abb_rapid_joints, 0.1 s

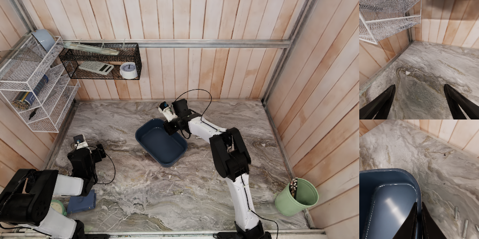R joints 27 129 98 -18 -17 -9, 498 0 80, 43 55 -72, 70 -70 -12, 5. L joints -2 91 18 52 -23 -7, 372 349 92, 88 34 -32, 36 -93 -1, 86. Camera -123 -61 883, 64 -1 -77, -1 -100 0
T_ROB_R: MoveAbsJ [27.2,128.7,98.1,-17.7,-16.9,-9.4], vmax, fine, tool0;
T_ROB_R: g_MoveTo 5.1;
T_ROB_L: MoveAbsJ [-2.5,90.5,18.4,52.4,-23.2,-7.2], vmax, fine, tool0;
T_ROB_L: g_MoveTo 86.4;

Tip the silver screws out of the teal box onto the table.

T_ROB_R: MoveAbsJ [27.0,132.4,98.2,-17.3,-18.4,-9.1], vmax, fine, tool0;
T_ROB_R: g_MoveTo 0.0;
